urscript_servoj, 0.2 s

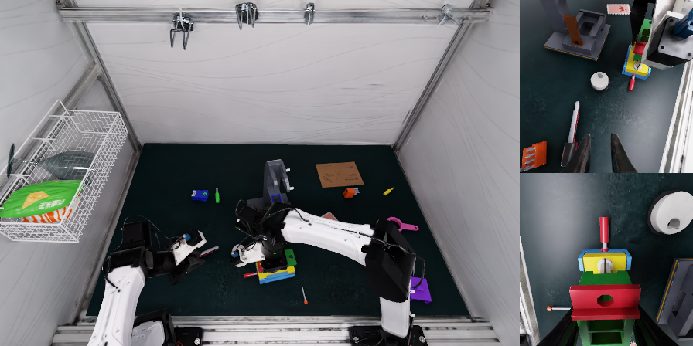R joints 59 113 90 -67 0 -42, 195 15 85, 1 1 -100, 98 19 1, 50. L joints 13 52 32 -52 48 67, 190 221 122, 36 -67 -65, -88 -47 0, 23. Camera -121 56 877, 64 -1 -77, -1 -100 1
servoj([1.0219, 1.9677, 1.5764, -1.1652, 0.0063, -0.7361]) # right
rq_move(119) # right
servoj([0.2239, 0.9026, 0.5576, -0.9116, 0.8332, 1.1704]) # left
rq_move(193) # left

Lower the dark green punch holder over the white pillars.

servoj([1.0247, 1.9854, 1.5869, -1.1773, 0.0184, -0.7334]) # right
rq_move(156) # right
rq_move(192) # left
